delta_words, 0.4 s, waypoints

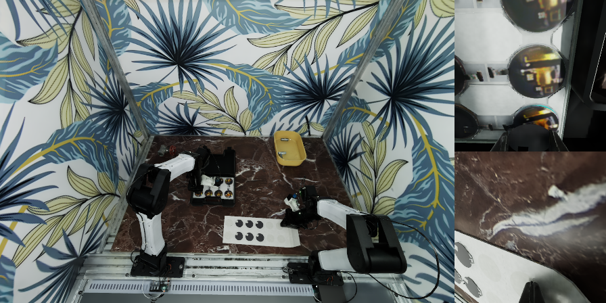R 257 856 320, -50 87 4, 86 50 -5, 0. L -139 832 484, 1 100 2, -5 2 -100, 33. Camera 870, 0 75 66, 100 -1 0

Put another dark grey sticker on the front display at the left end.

R right 4 down 9 near 8 tipnear 2 tipright 2 L left 2 down 12 near 3 tipnear 1 tipleft 1 close 5
